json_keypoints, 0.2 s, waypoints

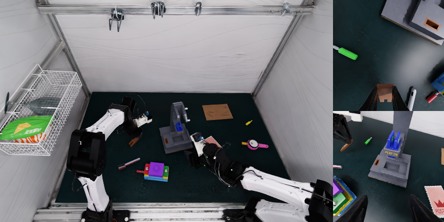R 260 -74 138, 73 44 -53, 51 -86 -1, 65. L 376 193 86, 14 -26 -96, -81 -58 4, 25. Camera -121 56 877, 64 -1 -77, -1 -100 1
{"right": {"points": [173.5, -127.2, 201.7, 238.7, -38.0, 138.6, 282.3, -110.6, 137.9]}, "left": {"points": [359.3, 223.3, 200.5, 358.0, 179.6, 86.5, 394.3, 205.7, 84.9]}}

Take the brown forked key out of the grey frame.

{"right": {"points": [173.7, -127.4, 201.9, 238.9, -38.1, 138.9, 282.5, -110.7, 138.0]}, "left": {"points": [368.4, 228.4, 187.3, 349.9, 217.8, 68.0, 377.8, 237.2, 66.8]}}
